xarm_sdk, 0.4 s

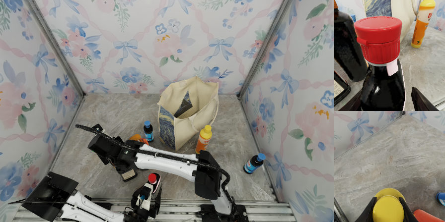R 216 209 218, 55 54 -64, 70 -71 0, 30. L 70 9 121, 90 -34 -28, -35 -94 0, 64. Camera -112 -52 856, 64 1 -77, 1 -100 0
right.set_servo_cartesian([216.5, 208.6, 217.9, 179.8, -50.5, 44.7])
right.set_gripper_position(276)
left.set_servo_cartesian([69.8, 8.8, 121.2, -179.8, -74.0, -20.7])
left.set_gripper_position(591)

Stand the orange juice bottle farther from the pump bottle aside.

right.set_servo_cartesian([219.5, 214.3, 247.1, 183.2, -55.2, 41.7])
right.set_gripper_position(0)
left.set_servo_cartesian([48.2, 22.2, 130.6, -174.7, -72.4, -25.1])
left.set_gripper_position(594)
